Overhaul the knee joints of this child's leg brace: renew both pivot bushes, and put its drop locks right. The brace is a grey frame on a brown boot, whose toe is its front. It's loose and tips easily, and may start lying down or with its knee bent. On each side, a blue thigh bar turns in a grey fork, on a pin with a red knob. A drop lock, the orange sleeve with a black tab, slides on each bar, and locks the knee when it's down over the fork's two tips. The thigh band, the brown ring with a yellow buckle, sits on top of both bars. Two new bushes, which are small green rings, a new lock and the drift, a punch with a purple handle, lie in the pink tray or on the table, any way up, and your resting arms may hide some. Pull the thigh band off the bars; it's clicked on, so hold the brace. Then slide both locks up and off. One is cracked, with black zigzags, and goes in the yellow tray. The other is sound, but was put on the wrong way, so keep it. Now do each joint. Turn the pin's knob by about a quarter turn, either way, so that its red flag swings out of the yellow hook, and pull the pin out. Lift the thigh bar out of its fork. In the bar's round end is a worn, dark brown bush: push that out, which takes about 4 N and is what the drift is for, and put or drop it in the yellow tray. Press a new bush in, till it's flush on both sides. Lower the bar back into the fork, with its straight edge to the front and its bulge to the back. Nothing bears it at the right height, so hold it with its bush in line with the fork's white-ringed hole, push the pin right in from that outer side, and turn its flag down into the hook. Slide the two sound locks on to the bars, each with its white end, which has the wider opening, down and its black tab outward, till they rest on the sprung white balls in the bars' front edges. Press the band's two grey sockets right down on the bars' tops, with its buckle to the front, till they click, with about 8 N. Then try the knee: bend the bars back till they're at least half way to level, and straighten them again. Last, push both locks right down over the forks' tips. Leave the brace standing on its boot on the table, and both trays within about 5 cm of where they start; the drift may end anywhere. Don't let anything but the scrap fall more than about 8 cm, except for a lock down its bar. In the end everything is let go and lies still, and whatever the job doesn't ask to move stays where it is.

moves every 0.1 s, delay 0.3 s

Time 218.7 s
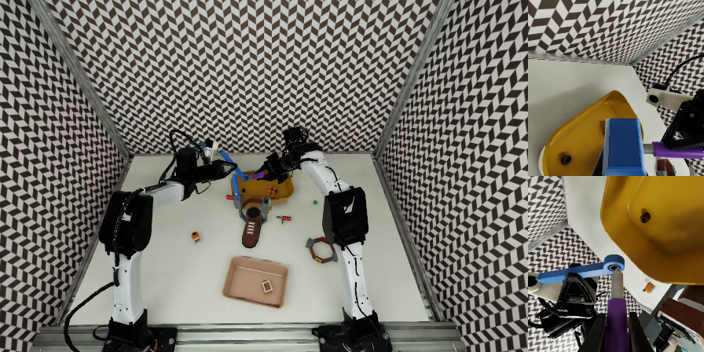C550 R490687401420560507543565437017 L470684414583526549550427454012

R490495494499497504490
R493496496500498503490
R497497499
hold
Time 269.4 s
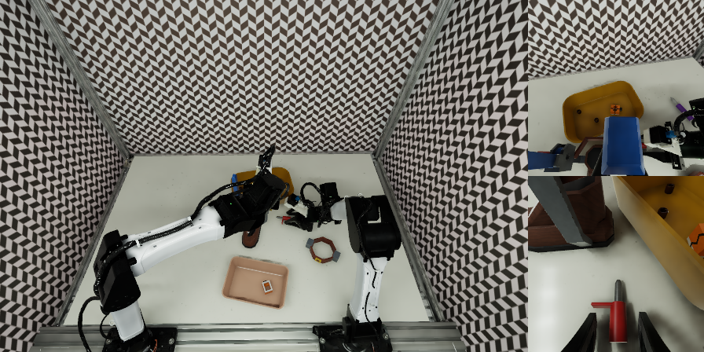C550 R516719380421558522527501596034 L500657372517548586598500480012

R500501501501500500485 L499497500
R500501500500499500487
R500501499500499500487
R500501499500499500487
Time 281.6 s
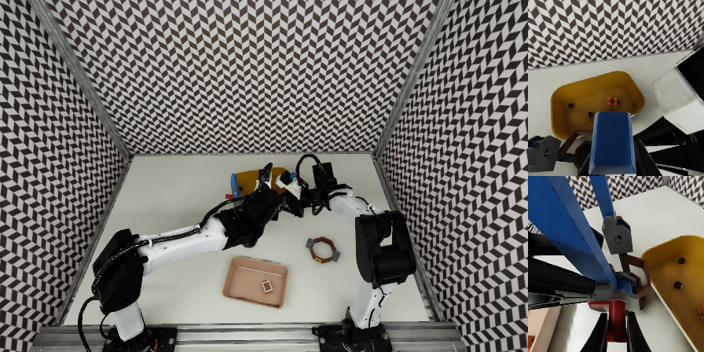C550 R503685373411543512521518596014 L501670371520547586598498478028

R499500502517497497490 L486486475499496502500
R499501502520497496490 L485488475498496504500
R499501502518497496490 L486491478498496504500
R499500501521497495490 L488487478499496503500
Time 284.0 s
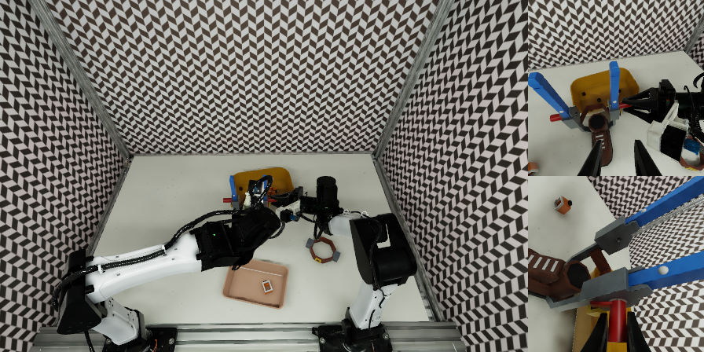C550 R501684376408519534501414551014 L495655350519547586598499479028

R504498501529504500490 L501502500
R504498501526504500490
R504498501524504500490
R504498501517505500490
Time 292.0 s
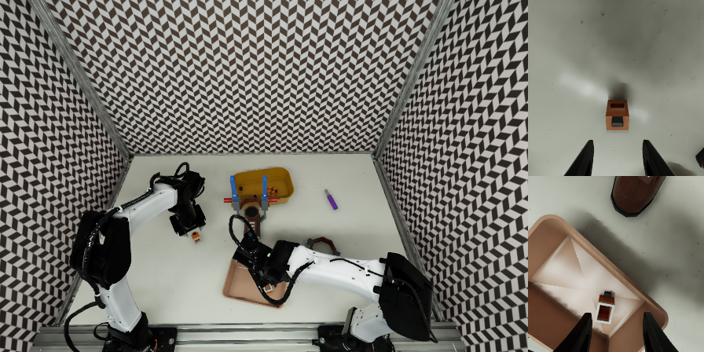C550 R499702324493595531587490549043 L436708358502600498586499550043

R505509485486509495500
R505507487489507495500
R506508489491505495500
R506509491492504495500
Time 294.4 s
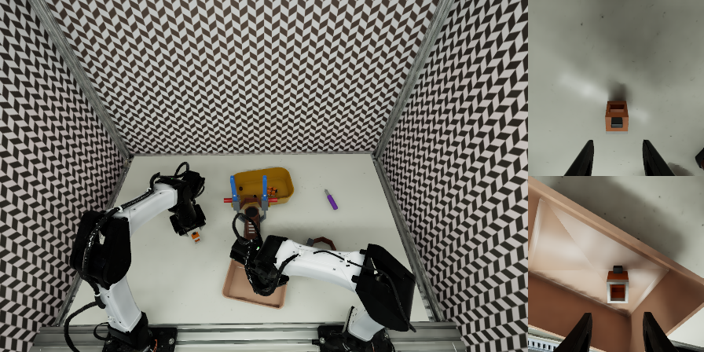C550 R501708315501600505595498531043 L436708358502600499586499550043

R494520506502501503500 L500525501
R492516506503501504500 L500523501
R493513506503501504500 L501520501
R493513505502501504500 L501518501
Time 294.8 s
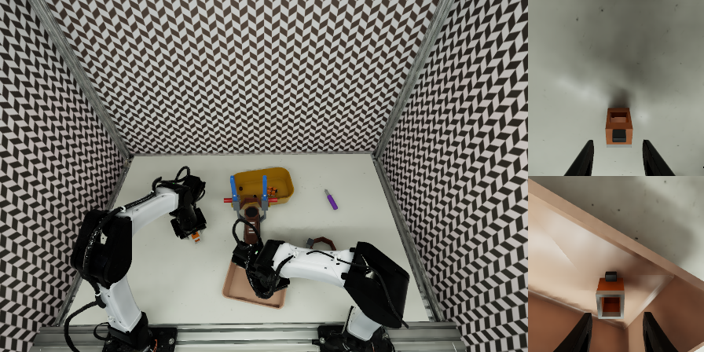C550 R502716315504600504595495531043 L436713358502600499586498550043

R494509505502501503500 L500514500
R495505504502501503500 L500511499
R495502504502501503500 L500508499
R496501503 L500507498
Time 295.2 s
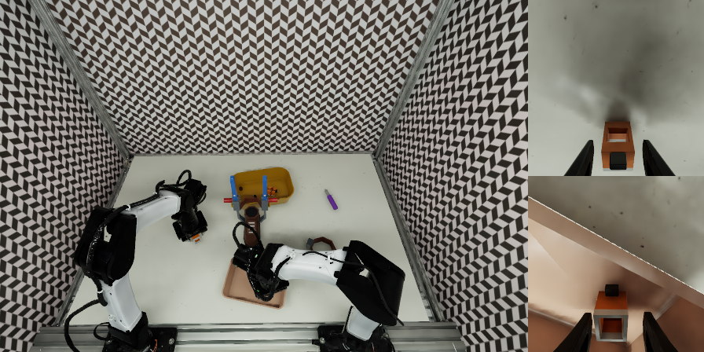C550 R502720315502600504595496531043 L436717358503600500586498550043

R497500503 L499507497
R497500503 L499507497
R498500502501501501460 L499506497497500500460
R498500502501501501460 L499504498498500500460
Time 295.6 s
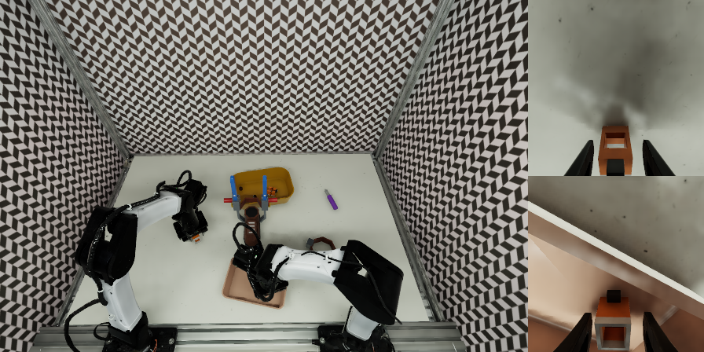C550 R501721316501600505595497531043 L436718359503600501586497550043

R499499501501501500477 L500501499499500500477
R500500501500500500477 L500501499499500500477
R501500501500500500477 L500501499499500500477
R500500500
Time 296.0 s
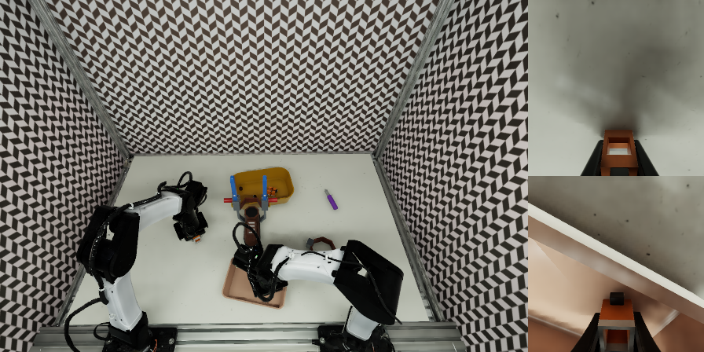C550 R500721316500600506595498531024 L436720358502600499586498551024

hold
R500488500 L500490499500501499490
R500477500 L500480499501502499490
R501465501501499501490 L500472498505506496490
R500455503503498503490 L502464500510510494490
R505455509506495506490 L504457503517514490490
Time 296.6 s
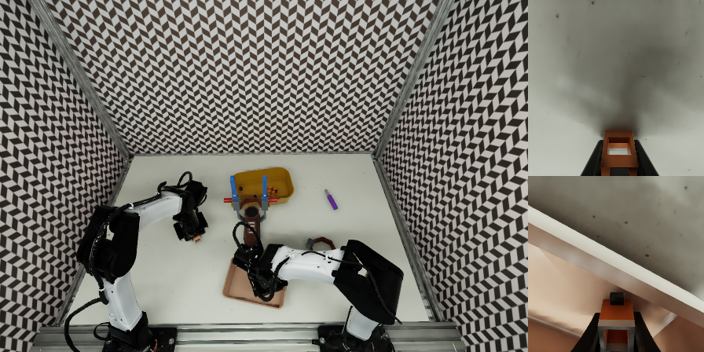C550 R501721316501600505595498530024 L436720358502600499586499550024

R510460513508491507490 L506456503520517488490
R516466522511487509490 L508457506522519487490
R519469527513484511490 L511457509523521487490
R522476531514482512490 L514456512523521487490
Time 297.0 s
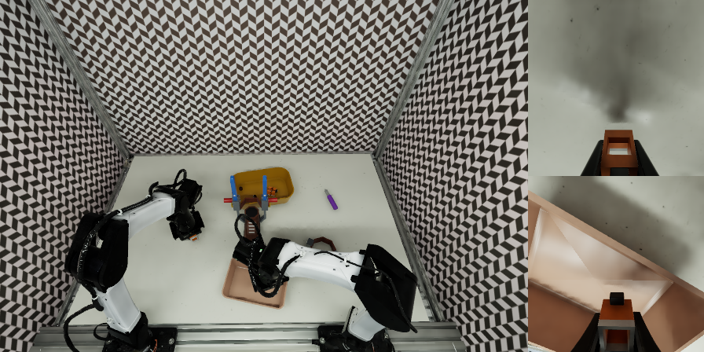C550 R500711317497600508595501531024 L435714357505600502589495545024

R518479535515480513490 L516454513523521487490
R508484527512482512490 L515461512519516489490
R505487528513481512490 L515461511519516489490
R505488530513480514490 L516459511519516489490
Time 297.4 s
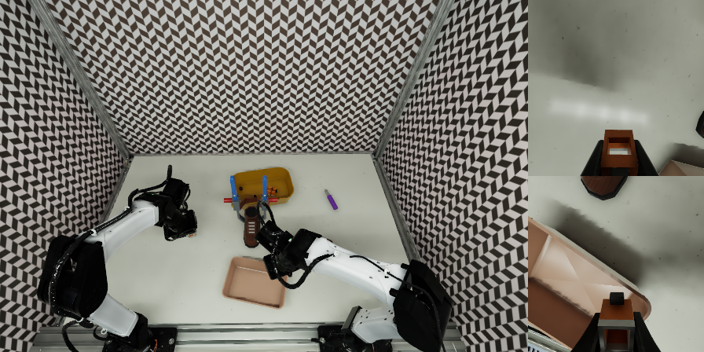C550 R509701327485597520592506539024 L435703356517597519594478525024

R506488530513482514490 L515460510518515490490
R506487533515481515490 L516455512520515489490
R503487534516478516490 L518452513521516489490
R504487533515479515490 L517451514521515489490
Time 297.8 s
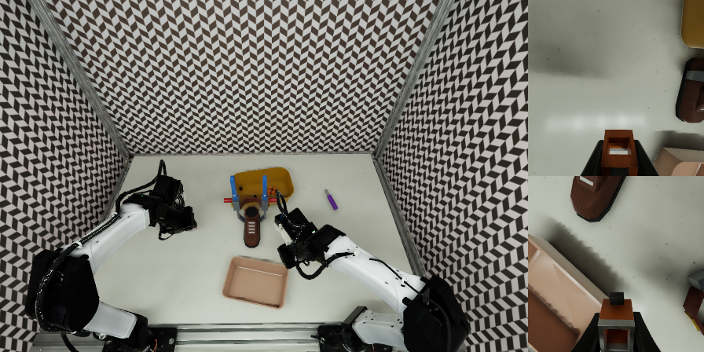C550 R516700337475593526587510549024 L437696357527592527595469510024

R504488535516479515490 L519446515523516488490
R504492535517477516490 L521441517524517488490
R504494532516479515490 L520441517524516488490
R505495533517478516490 L522438518525517487490
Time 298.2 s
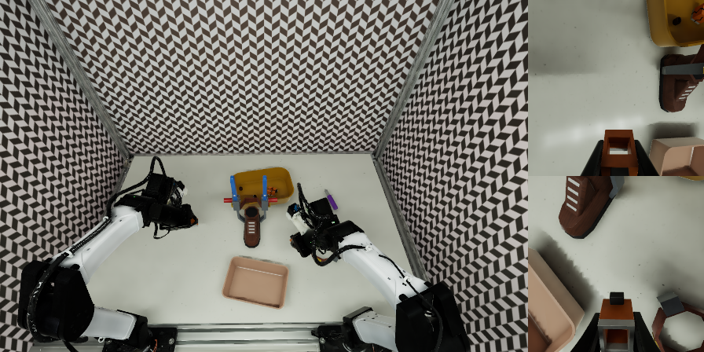C550 R523700347463587532580513558024 L440689358537588531593463496024

R504493534519477517490 L522437517526517487490
R503492532518479516490 L521440515525516488490
R504489535521479517490 L523436515526517487490
R505486538524478518490 L524432515528519486490
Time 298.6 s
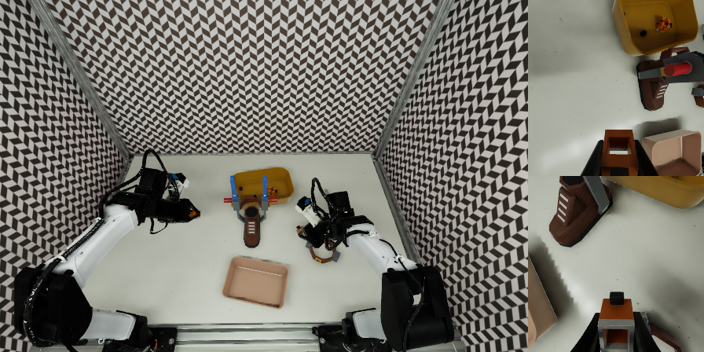C550 R529703357450580533571517568024 L443681361548581535588457480024

R503486533521481516490 L521437513526516487490
R504489530522480517490 L523435513527518487490
R504490528523478518490 L525435512528519486490
R506495527524478520490 L527430513530522485490
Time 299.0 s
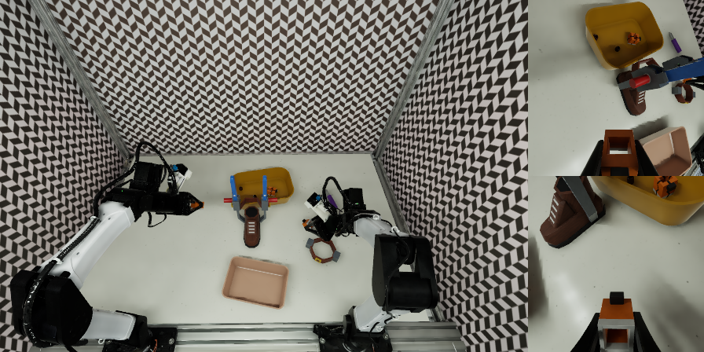C550 R535706366436570533560518578024 L447672364559571539581453464024

R507498522523478521490 L529432514531523484490
R500499511521479521490 L530436512531524484490
R496499505519481520490 L532438509531524484490
R493502499514486517490 L531440507532524484490
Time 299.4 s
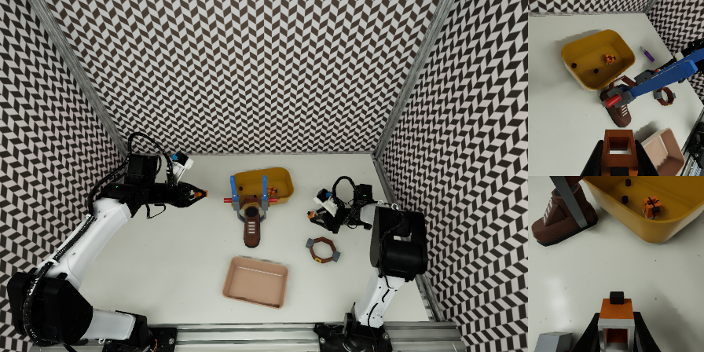C550 R540710376424556532546511588024 L451661367571558540570453445025

R493506496510490514490 L531440505532524484490
R493506497507494512490 L530443503533524484490
R494505498505497510490 L529446501533524485490
R496498500504498509490 L528450498532524485490
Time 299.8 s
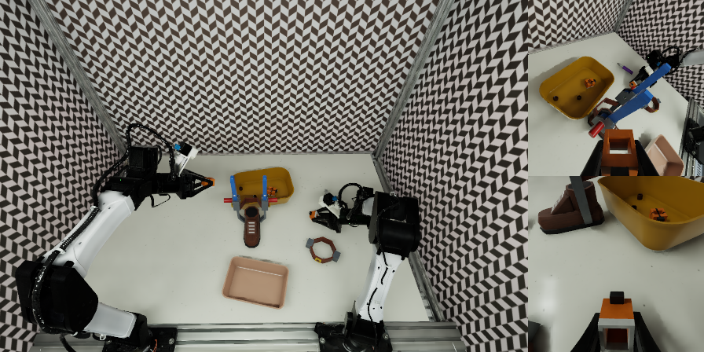C550 R541715379413543526530502595024 L458653371583543535553457427025

R496498499501499506490 L527453495531523486490
R496498499500499505490 L524458493530521486490
R497499499500499505490 L522461491529520487490
R497499499500499505490 L519465490528518488490
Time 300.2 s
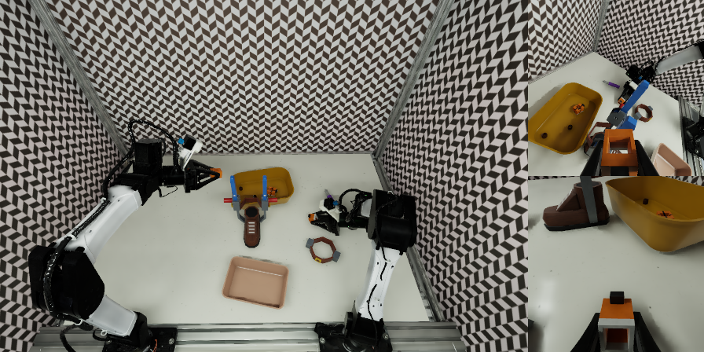C550 R540718378411537525527500596024 L464648374592528527535466413025

R497498499500499505490 L518472488525518489490
R497499499499500504520 L516478487522517490490
R498499499500500503520 L515483487520516490490
R498489499500500502517 L513486486518514491490
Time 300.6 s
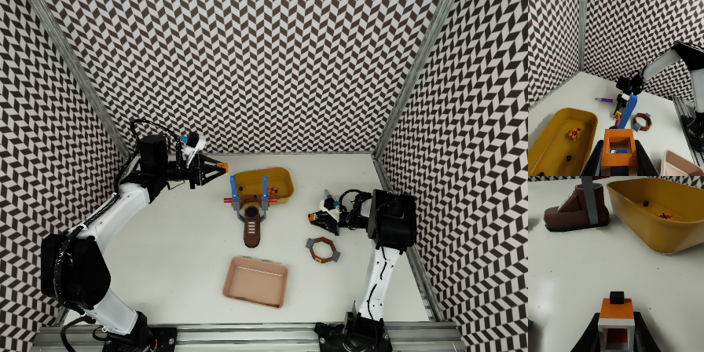C550 R540717378410535525527499596024 L469644375597515517520480404025

R498480499 L511487486517512492490
R499474500 L510486486516511494490
R498469500500500500500 L508486486514509495490
R498467502501500498500 L506488487512507496490
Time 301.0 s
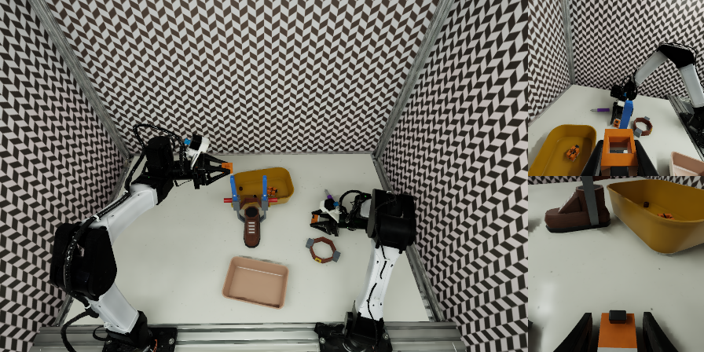C550 R540718378409534525526500596043 L472645375599507508509489401024

R498468503502500497500 L505490487510506496490
R498473502501499497500 L504492489509505497490
R499478501500500496500 L505492489509505497490
R498482500499500496500 L505491489508505498490
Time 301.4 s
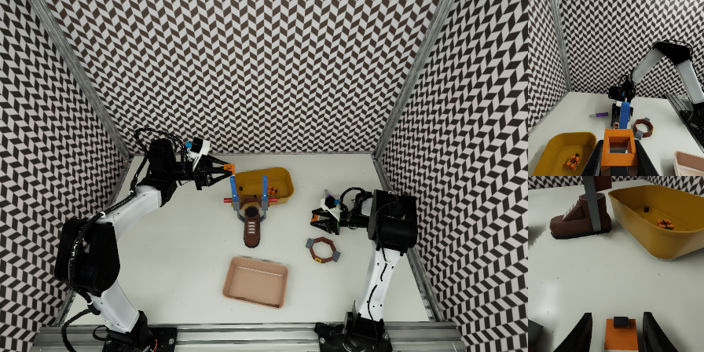C550 R540715377409534524526502596043 L473646375600504504505495400024

R498484499498500489500 L504489489508505498490
R498485500496500482500 L504488490507504498490
R499487500495500476500 L504488490507504498490
R500489501494500473500 L504488490507504498490
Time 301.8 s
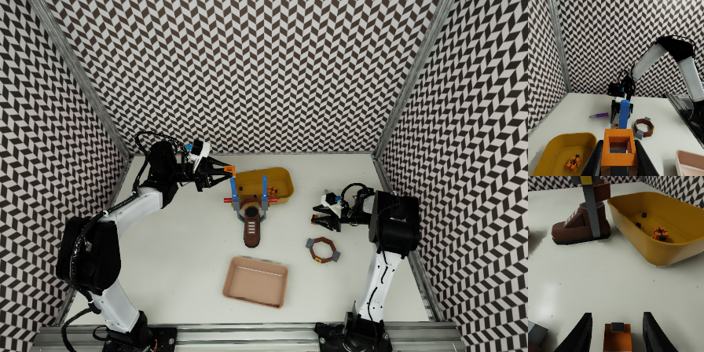C550 R540710378410536525527501596043 L473647374600503503503496400025

R503493500493501471500 L504489490507504498490
R504496499492502470500 L503490491506503498490
R505497498492503470500 L502491493504502499490
R506495498493503469500 L500493496503501499490
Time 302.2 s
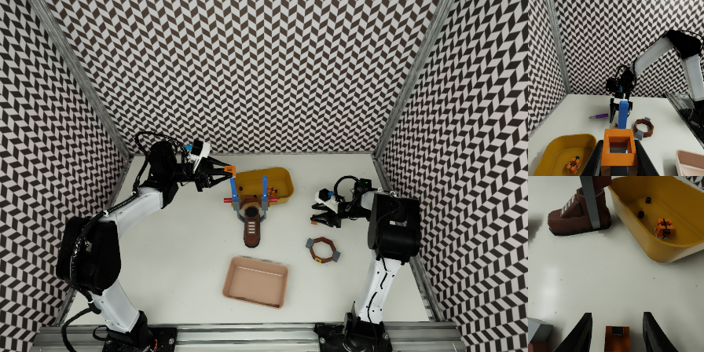C550 R539708378418553522525499597043 L473647374600503502502498400025

R508494499493503469500 L500493497
R509493500494503469500 L499494498
R510492499494504469500 L499495498
R511492498494504469500 L499496499
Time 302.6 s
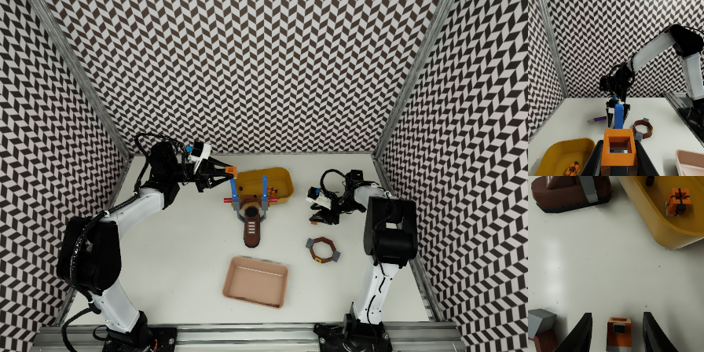C550 R538710378435574516524500597043 L474646372600502500500502400025

R511490498495504469500 L500496499
R512490499495504469500 L499496499
R512492498495504469500 L500497499
R513494497494504469500
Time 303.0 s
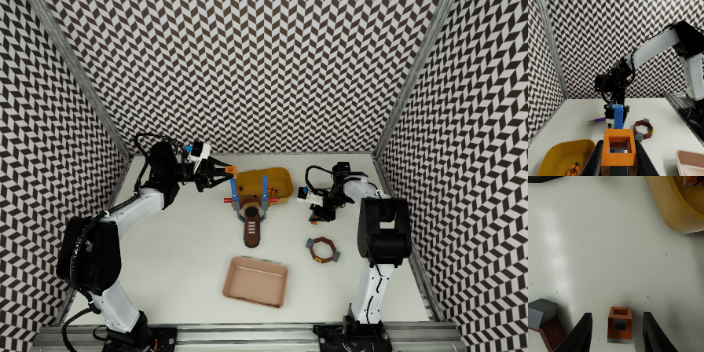C550 R538711378457590509523501597043 L474645372600501499499502400025

R514499495493504471500
R515500495493504472500
R514499495496504479500
R513496496498503485500
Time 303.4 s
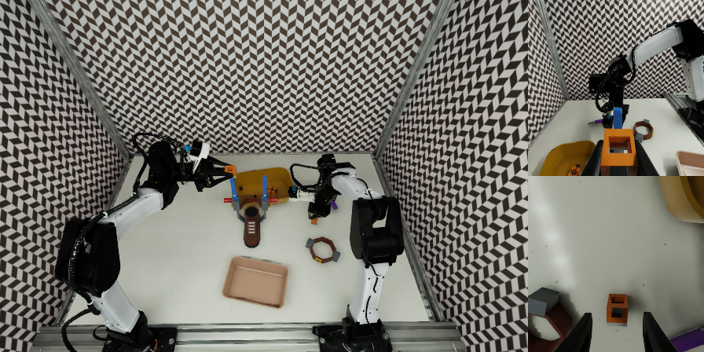C550 R538709379481598506522498597043 L474644372600501499499504400025

R511495497500503490500
R509494499500502493500
R506494500501502495500
R505494501501501496500
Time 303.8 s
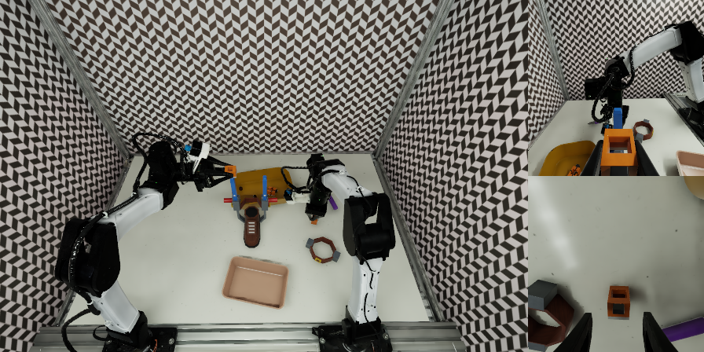C550 R540711378498600501523499597043 L474644372600501499499504400025

R503495501501501497500
R502495501
R500496501
R499498500
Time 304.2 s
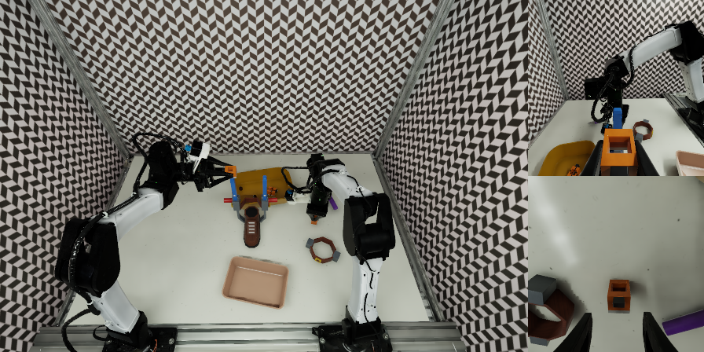C550 R542710377501600501525499597043 L474644372600501499499503400025

R499498500
R499498500
R500498500
hold
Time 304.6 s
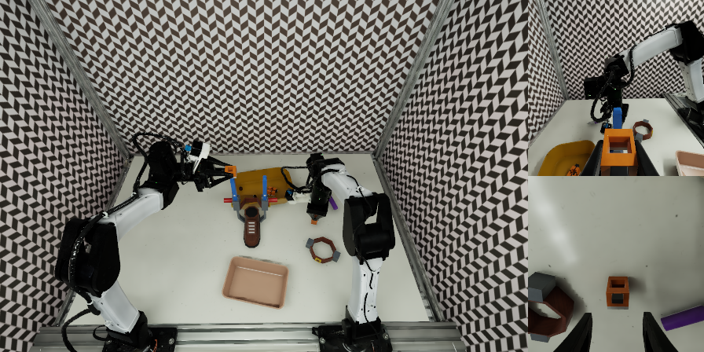C550 R542710378503600501525498597043 L474644372600501499499503400025

hold
hold
hold
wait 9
L499503502500500501490
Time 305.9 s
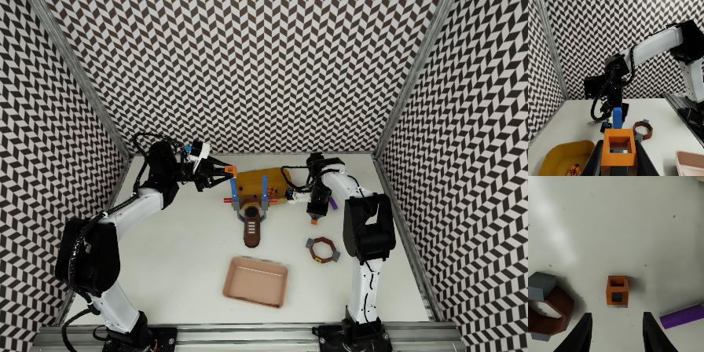C550 R542709378503600502525498597043 L474644372600501499499503400025

L498506503499500502490
L498508505
L498506505
L499503505
L499501505
L499501505
